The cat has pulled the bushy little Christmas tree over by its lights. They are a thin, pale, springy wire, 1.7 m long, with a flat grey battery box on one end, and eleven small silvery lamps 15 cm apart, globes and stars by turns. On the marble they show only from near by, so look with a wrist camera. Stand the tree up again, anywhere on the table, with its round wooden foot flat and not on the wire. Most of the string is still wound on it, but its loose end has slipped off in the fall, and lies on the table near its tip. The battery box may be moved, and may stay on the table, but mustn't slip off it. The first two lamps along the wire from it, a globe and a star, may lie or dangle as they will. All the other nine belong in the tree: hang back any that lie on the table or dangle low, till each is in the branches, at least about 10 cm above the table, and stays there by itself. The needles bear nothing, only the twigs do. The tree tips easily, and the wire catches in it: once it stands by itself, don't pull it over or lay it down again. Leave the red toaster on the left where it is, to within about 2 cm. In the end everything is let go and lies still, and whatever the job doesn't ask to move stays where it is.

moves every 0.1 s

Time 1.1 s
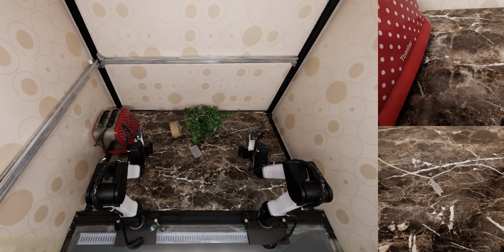C551 R591707383504547588600497498095 L428701384476542588597514520095

R496495504501501508460
R492491508503502516460
R488486511504502523465
R486481515506502527486
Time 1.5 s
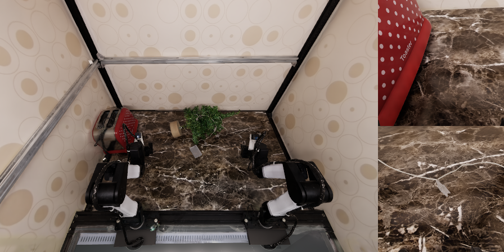C551 R589706384499546589599510496046 L428701384476542588597514520095

R485478517506503529492
R485477518506503530500
R485476518507503531500
R485476518508503531500
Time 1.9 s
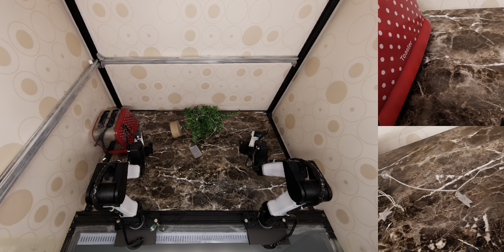C551 R585702388490542590593536494042 L428701384476542588597514520095

R485475518508503531500
R485473519508504531500
R485470520509504531500
R485469520509503531500
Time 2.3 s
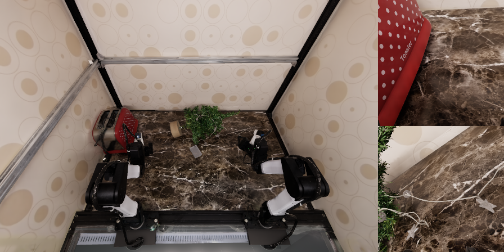C551 R583699392485534593579560491042 L428701384476542588597514520095

R483470519509503531500
R482470518510502531500
R482469518510502531500
R483469518510502531500
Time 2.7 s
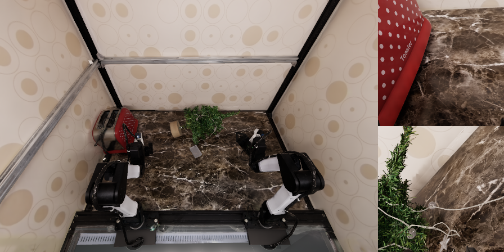C551 R579695396481525595559580491042 L428701384476542588597514520095

R484467518510503531500
R484466518510503531500
R484467517510503531500
R486468517510504530500
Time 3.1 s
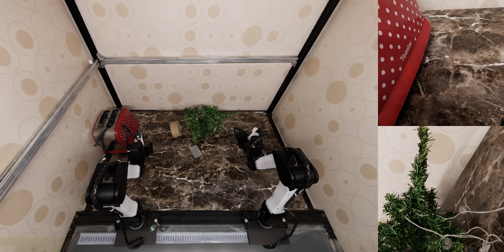C551 R574690400477514596535594494042 L428701384476542588597514520095

R492473512508504522500
R496478508507503514500
R500482505506502508500
R500485505505502505500
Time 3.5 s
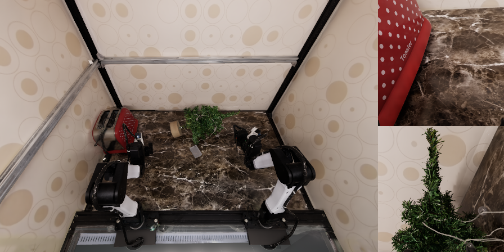C551 R572687402478508597522598496042 L428701384476542588597514520095

R500487504505501503500
R500488504504501502500
R499490503504501502500
R499494502
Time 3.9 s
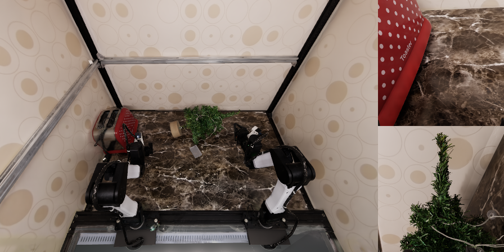C551 R572684403479504598519598500042 L428701384476542588597514520095

R499498501
hold
hold
hold
R496502514
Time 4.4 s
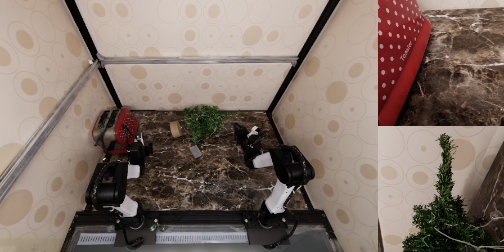C551 R572684403479503598519598501042 L428701384476542588597514520095

R493502529
R492503534
R492507535
R493511533496500500500
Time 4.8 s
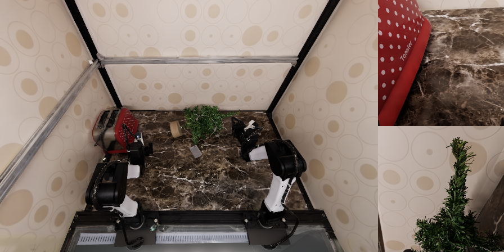C551 R570682415479499598518598505042 L428701384476542588597514520095

R494513532495500500500
R496513521494500500500
R497513516494500500500
R497513515495500500500
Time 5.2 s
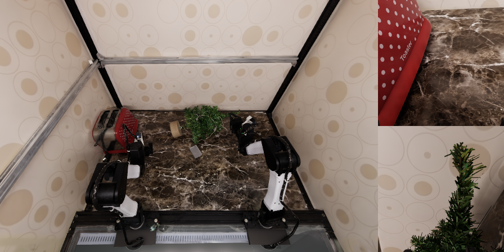C551 R569682423479500598518598504042 L428701384476542588597514520095

R496513516495500500500
R496514514495500500500
R497513511495500500500
R498511509496500499500
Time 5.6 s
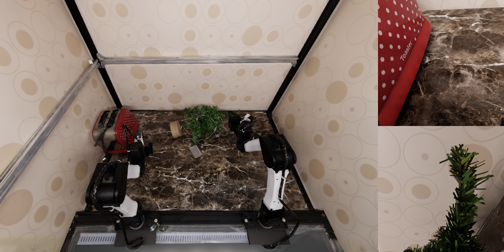C551 R567683428479500598517598504042 L428701384476542588597514520095

R498511508496500499500
R498511508496500499500
R498511509496500499500
R498511507495500499500
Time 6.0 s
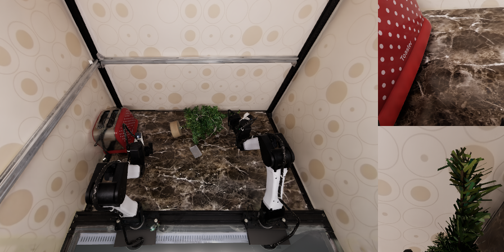C551 R567683430479500598517598504042 L428701384476542588597514520095

R499511504495500499500
R499511501495500499500
R500511500496500500500
R500510500496500500500
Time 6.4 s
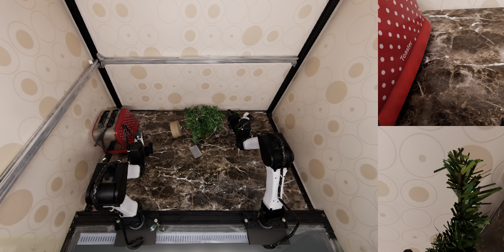C551 R567684431480501598517599503042 L428701384476542588597514520095

R500509500497500499500
R500509500497500499500
R500507500
R500504500
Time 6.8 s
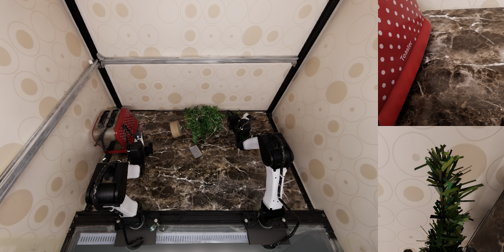C551 R567686431480504598517599500042 L428701384476542588597514520095

hold
hold
R500499500500500500460
R500499500500500500460
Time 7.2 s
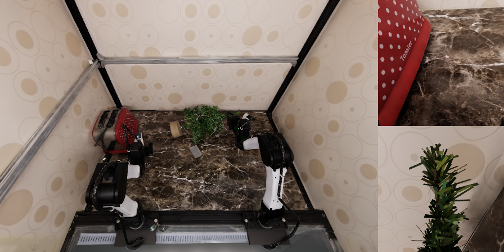C551 R567686431480504598517598499015 L428702384476542588597514520095

R500499500500500500480
R500500499500500500491
R500500499500500500491
R500500499500500500491
R499500499
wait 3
R491480493499502493492
R482460487499504486492
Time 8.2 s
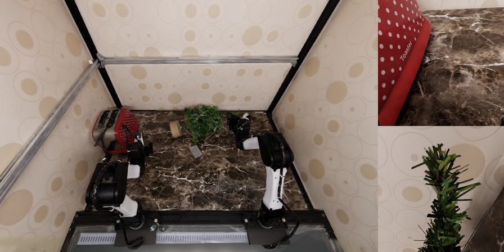C551 R566685431481506598519598498009 L428702384476542588597514520095

R475441481498506480492
R472429478499506475492
R476428480499507474492
R482431482498508474492
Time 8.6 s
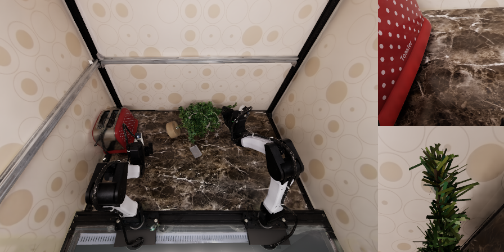C551 R555665425487510599540591496009 L428702384476542588597514520095

R491434483497510473492
R498435483497511473492
R504436484497512472492
R508436484498512472492
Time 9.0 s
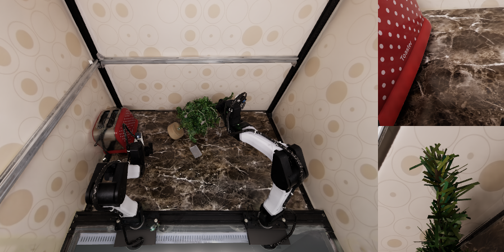C551 R547648421495516599562578491009 L428702384476542588597514520095

R511439485498513472492
R512441485499513472492
R510445487500513472492
R507449490500513473492
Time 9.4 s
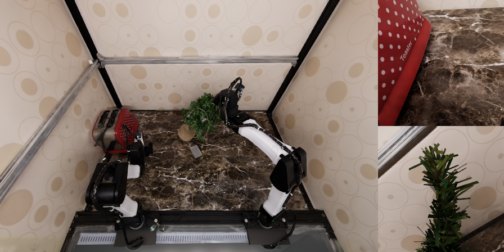C551 R545633417507519598581556483008 L428702384476542588597514520095

R500457495501513474492
R495462497501512476492
R488468498502512477492
R487471499503511479492
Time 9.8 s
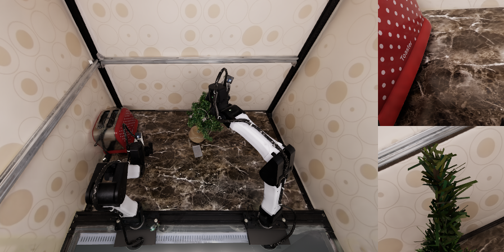C551 R538627417519518596592531476008 L428702384476542588597514520095

R492474498504510484492
R496477498504509489492
R501477499504509491492
R501478499505508493492
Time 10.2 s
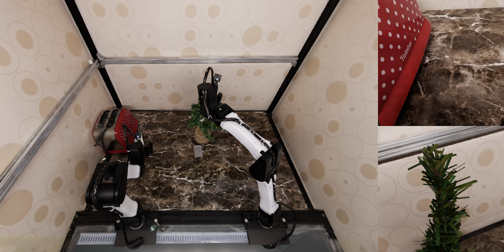C551 R532626418526516595595515472008 L428702384476542588597514520095

R501478499505507495492
R501477498506506497492
R501477498506505498492
R502477498506505499492
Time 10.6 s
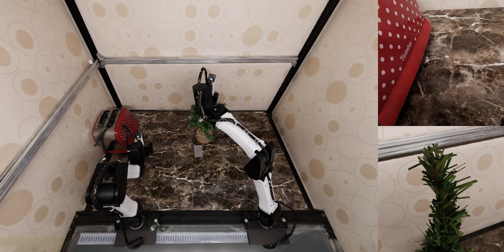C551 R529626418529515595595509470008 L428702384476542588597514520095

R501477498506505499492
R502477499506505499492
R505477498505504500492
R508478497505504502492
